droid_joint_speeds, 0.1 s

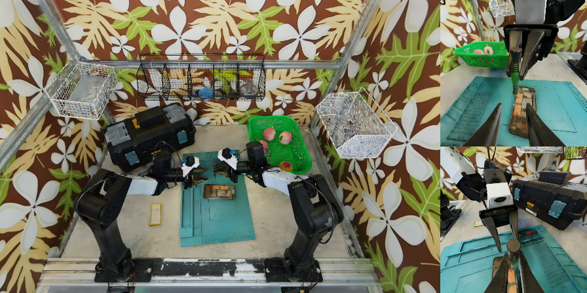R joints 21 100 54 13 -55 -28, 346 -27 155, 16 94 -31, 99 -16 0, 12. L joints -21 107 46 35 56 22, 342 24 118, 17 -96 -24, -99 -17 0, 39. Camera -124 -43 886, 63 0 -78, 0 -100 0

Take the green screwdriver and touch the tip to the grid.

[0.00, 0.00, 0.01, -0.04, -0.03, 0.01, 1.00, -0.12, 0.15, 0.07, 0.14, -0.17, -0.19, 0.58]
